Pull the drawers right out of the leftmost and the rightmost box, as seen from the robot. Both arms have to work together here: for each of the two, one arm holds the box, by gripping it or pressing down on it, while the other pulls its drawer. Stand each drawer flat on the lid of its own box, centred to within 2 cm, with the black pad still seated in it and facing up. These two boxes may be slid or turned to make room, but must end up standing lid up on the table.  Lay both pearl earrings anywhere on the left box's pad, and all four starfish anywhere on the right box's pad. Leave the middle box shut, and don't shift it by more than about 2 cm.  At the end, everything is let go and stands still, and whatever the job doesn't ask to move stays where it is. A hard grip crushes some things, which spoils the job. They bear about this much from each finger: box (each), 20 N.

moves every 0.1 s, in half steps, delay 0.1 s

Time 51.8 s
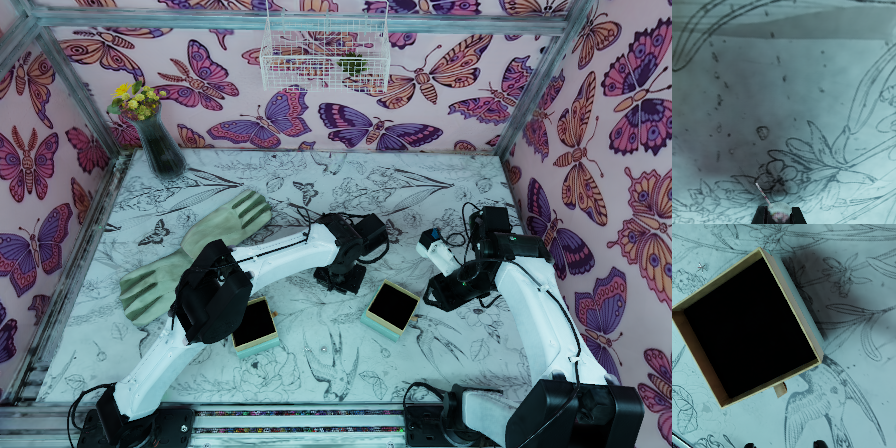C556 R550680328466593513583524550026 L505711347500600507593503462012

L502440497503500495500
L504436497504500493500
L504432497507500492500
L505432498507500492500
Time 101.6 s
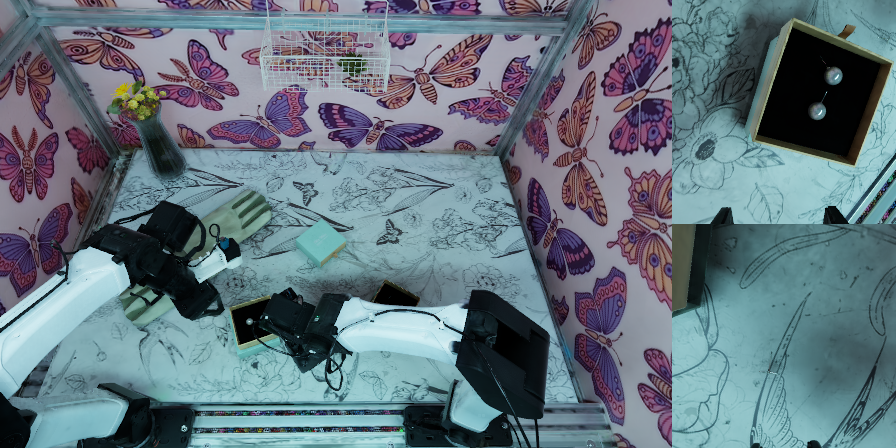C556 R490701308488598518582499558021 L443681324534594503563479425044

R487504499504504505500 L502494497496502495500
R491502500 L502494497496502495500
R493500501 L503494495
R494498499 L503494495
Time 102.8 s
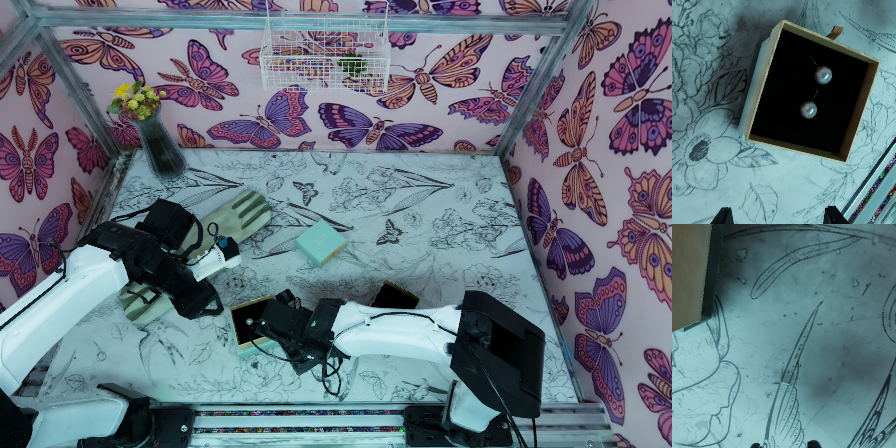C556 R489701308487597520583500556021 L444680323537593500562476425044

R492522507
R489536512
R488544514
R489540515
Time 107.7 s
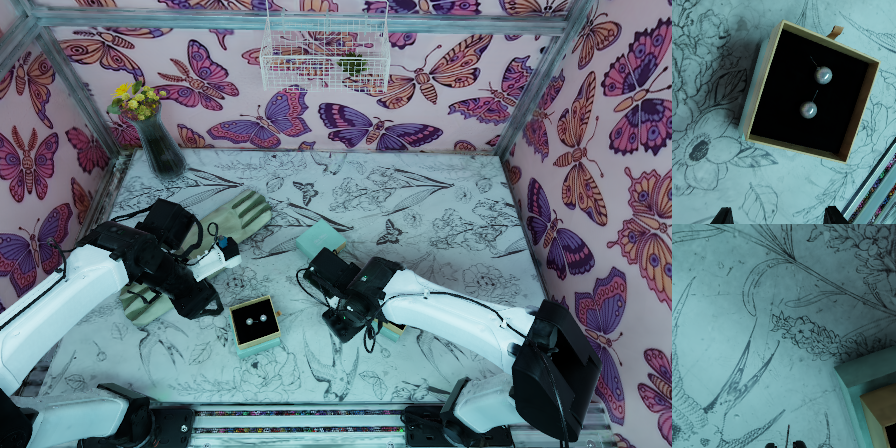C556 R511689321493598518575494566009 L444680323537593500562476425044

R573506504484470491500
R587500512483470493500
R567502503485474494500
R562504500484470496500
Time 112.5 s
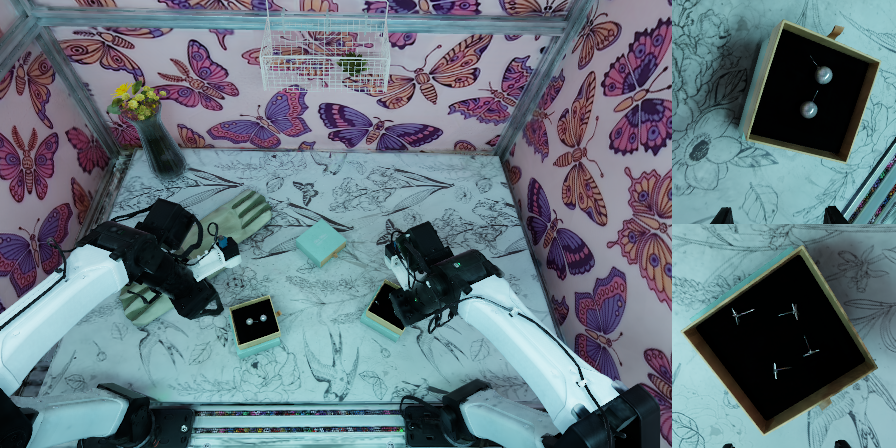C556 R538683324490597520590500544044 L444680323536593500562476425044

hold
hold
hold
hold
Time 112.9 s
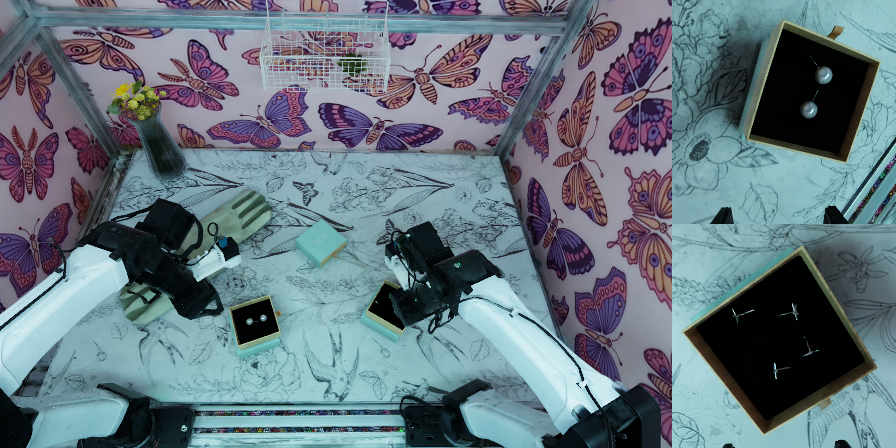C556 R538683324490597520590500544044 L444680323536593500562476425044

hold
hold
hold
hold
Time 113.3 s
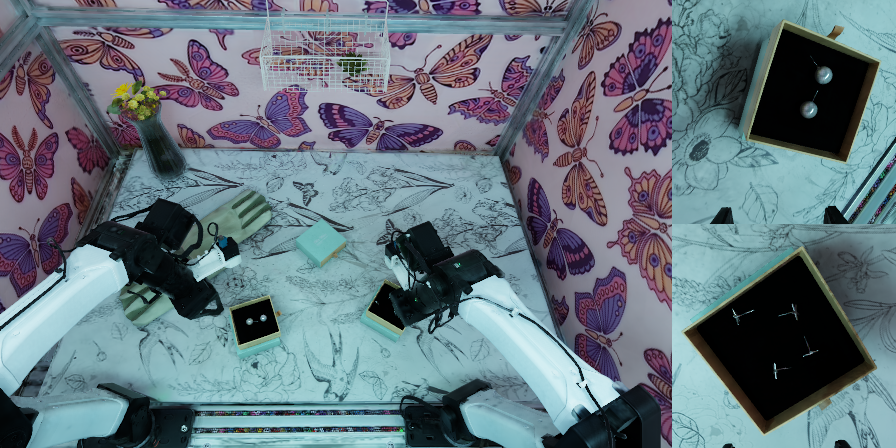C556 R538683324489597521590500544044 L444680323536593500562476425044

hold
hold
hold
hold
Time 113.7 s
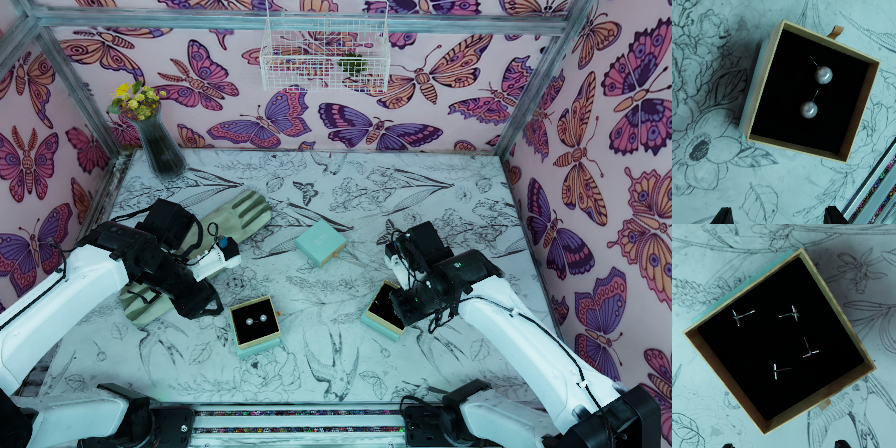C556 R538683324489597521590500544044 L444680323536593500562476425044

done
